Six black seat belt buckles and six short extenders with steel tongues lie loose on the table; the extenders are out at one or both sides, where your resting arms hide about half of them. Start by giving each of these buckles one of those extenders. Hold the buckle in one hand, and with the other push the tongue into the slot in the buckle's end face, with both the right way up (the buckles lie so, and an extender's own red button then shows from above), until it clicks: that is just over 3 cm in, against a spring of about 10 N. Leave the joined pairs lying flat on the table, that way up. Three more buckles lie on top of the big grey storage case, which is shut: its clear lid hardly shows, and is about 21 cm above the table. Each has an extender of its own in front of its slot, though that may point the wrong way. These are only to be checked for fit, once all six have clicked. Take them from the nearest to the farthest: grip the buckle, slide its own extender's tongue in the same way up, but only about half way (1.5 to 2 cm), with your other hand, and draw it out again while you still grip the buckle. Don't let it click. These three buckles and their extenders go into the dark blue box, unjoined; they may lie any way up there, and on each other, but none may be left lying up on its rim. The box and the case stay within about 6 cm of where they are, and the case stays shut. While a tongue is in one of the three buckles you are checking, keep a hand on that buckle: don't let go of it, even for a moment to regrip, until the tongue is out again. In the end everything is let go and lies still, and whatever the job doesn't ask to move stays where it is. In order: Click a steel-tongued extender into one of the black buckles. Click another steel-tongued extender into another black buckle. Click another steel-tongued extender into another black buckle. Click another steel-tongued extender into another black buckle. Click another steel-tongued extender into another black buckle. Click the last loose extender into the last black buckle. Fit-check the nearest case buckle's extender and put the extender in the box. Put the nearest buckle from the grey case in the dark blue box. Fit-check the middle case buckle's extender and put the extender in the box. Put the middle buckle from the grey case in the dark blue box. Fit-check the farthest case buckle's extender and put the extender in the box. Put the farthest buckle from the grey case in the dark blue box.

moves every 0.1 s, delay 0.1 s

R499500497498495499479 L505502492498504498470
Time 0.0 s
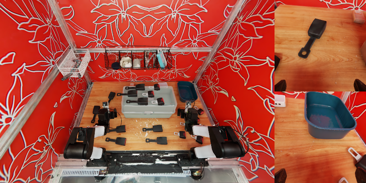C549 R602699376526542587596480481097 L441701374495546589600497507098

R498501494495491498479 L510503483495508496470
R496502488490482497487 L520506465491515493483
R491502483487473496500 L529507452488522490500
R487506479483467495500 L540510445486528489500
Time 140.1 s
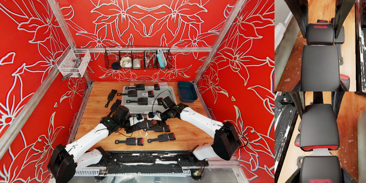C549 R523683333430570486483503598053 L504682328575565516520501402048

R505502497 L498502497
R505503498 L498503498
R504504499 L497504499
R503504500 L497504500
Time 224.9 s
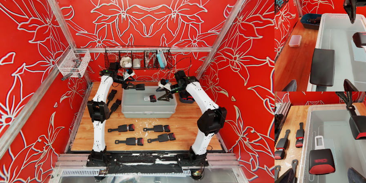C549 R534651373414550498500503600075 L496651400589545512511504401069

hold
hold
hold
hold
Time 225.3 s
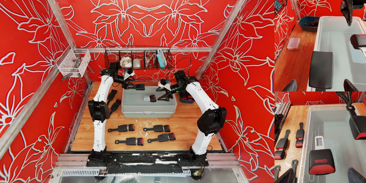C549 R534651373414550498500503600075 L496651400590543510509503400069

hold
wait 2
R497504502500495501500 L505509501
R494508503500490502500 L511518502
R489517502499491502500 L515527502
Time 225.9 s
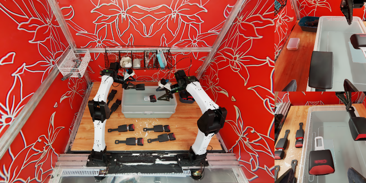C549 R533649374414550498497498600075 L496655401590544509509501400069

R486531499495493502500 L518521501503500500500
R484537496494495501500 L517504501507500500500
R483534498496497502500 L514491501509499500500
R486527501497498502500 L508491501507498501493
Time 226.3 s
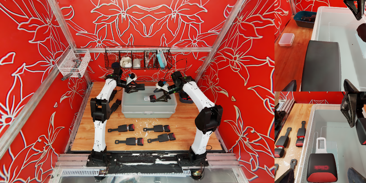C549 R529656372414551492491501600075 L501664401590542506507499400069

R489522502497500502500 L504492500505498502493
R494513503498500502494 L501492500504498502460
R497510502498500502494 L501492499503498502460
R498507501 L500492499503498502460
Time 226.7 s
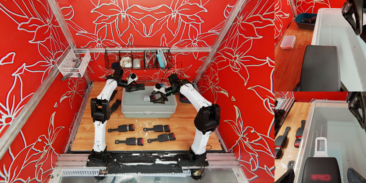C549 R527660373414550492491500600070 L502664401591542507508501400048

R499508500497500501500 L500492499503498502460
R499508499496500501500 L500492499503498502460
R499508498496500501500 L500492499503499502490
R499507498496500501460 L500493499
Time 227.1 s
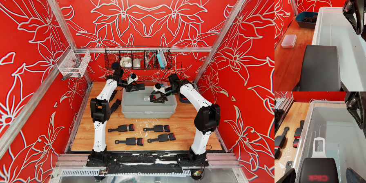C549 R526661373414550492491500600070 L502664401589544509509502400048

R499505499497500501460 L501493499
R499502499498500501460 L500494499
R499502499498499501460 L501494499
R500502500499499500460 L501494499
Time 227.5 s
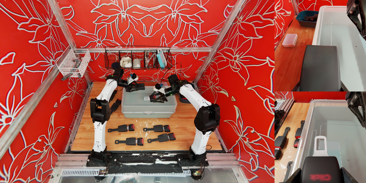C549 R526661373413549491491502600052 L502664401589545510510503401048

L501483500503501498490
L501473501504501498490
R499491503501500501490 L501464500504501498490
R499482504503500501490 L501464498503501498490
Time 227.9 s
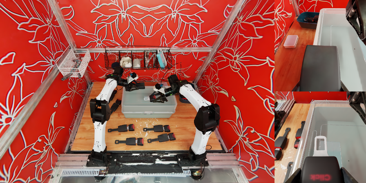C549 R526661373413548491491502600052 L502656402589544512510507401048

R500471504503500501490 L499473487
R501462503503500501490 L497483479497501499490
R507466508502502500490 L495492473496500499490
R513475511500503499490 L495494471
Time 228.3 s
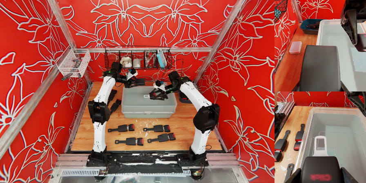C549 R526652375413548492491499600052 L501649397589543512510508401048

R521492521498505498490 L495497473
R529504530497508498490 L495501478
R521510526497507498490 L496508482500500499490
R508509518498505498490 L496511484
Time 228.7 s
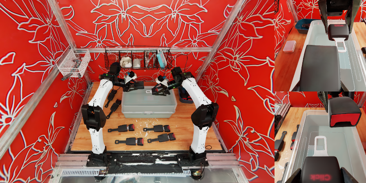C549 R532652383413549497497502600053 L499647386589544512510506401048

R497503508 L497515492499499499490
R491499504 L498518498498499499490
R494497503 L499514503
R497498503 L500510506
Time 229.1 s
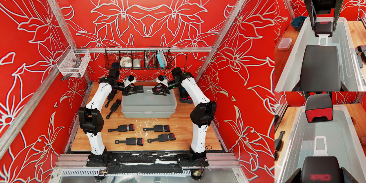C549 R531653384413549496498504600053 L498651383589544511510504401048

R501498504502502498490 L500505505
R502499503502502498490 L500504505
R502499503 L499505504
R501499503502501498490 L499505504
